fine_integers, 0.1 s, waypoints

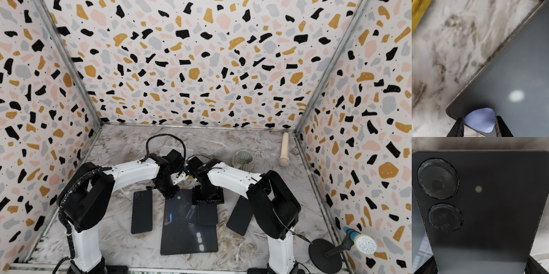R 263 -65 33, 1 0 -100, 6 -100 0, 80. L 304 98 24, 7 -6 -100, -72 -70 -1, 31. Camera -99 -40 831, 68 -1 -74, 1 -100 3
26316,-6457,3297,-31380,-1001,-87,7990,30388,9825,2429,28642,-12115,1375,3133

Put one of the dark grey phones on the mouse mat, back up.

26316,-6457,2697,-31371,-974,-129,6032,30388,9825,2429,28584,-12200,1161,3685
